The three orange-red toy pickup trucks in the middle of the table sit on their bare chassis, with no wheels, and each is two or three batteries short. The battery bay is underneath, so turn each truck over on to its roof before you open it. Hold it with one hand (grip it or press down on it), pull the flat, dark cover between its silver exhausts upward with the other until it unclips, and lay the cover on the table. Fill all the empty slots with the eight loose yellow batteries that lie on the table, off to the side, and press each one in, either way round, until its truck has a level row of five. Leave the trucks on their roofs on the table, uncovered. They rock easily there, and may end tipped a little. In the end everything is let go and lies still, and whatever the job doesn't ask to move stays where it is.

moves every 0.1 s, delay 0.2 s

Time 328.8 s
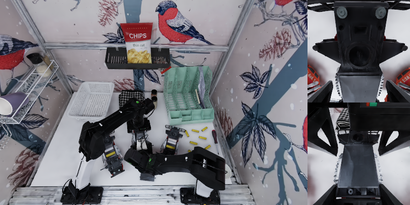C551 R484703339484551585598499519062 L482702354500600500599500517080

R513537487489495486490 L501498500500500500487
R513537487489495486490
R513537487489495486490 L499503499
R513537487489495486490 L499508499
R513537487489495486490 L499508499500500500483
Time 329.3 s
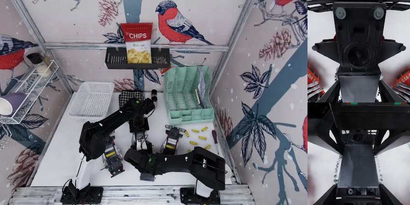C551 R484703339484551585598499519062 L482702354500600500599500517057

R513537487489495486490 L499507499500500500483
R513537487489495486490 L500507499500500500460
R513537487489495486490 L500506499500500500460
R513537487489495486490 L500503499501500497460
R513537487489495486490 L500501500501500494490
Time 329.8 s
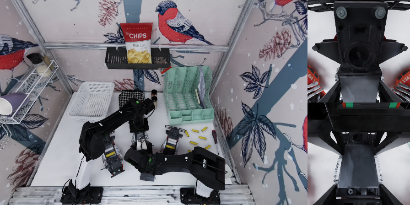C551 R484703339484551585598499519062 L482702354500600500599500517054

R513537487489495486490 L501499500502500490490
R513537487489495486490 L502498499501500487490
R513537487489495486490 L502496499501501485490
R513537487489495486490 L503495499501501484490
R513537487489495486490 L503490499501501488490
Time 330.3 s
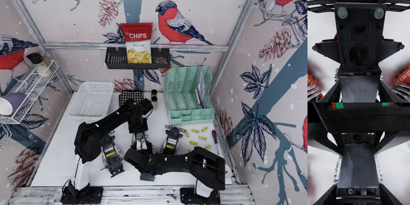C551 R484703339484551585598499519062 L482701354507600504598492517054

R513537487489495486490 L503484499500501491490
R513537487489496486490 L503482499500501494490
R513537487489496486490 L504479499500501495490
R514537487489496486490 L503481499501501495490
R514537487489496486490 L503486499501501495490
